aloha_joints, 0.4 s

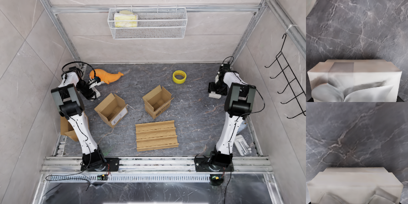R joints -11 128 96 -47 0 1, 463 -400 14, 18 -5 -98, -22 -97 1, 72. L joints 20 133 106 -58 11 67, 449 441 14, 13 -16 -98, -73 -68 1, 73. Camera -150 13 922, 51 1 -86, 0 -100 -1
[0.357, 2.329, 1.848, -1.019, 0.193, 1.172, 0.77, -0.199, 2.243, 1.679, -0.817, 0.009, 0.019, 0.77]

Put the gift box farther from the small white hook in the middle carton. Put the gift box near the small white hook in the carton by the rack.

[0.340, 2.225, 1.857, -1.105, 0.170, 0.969, 0.74, -0.169, 2.162, 1.808, -1.029, 0.014, 0.042, 0.73]
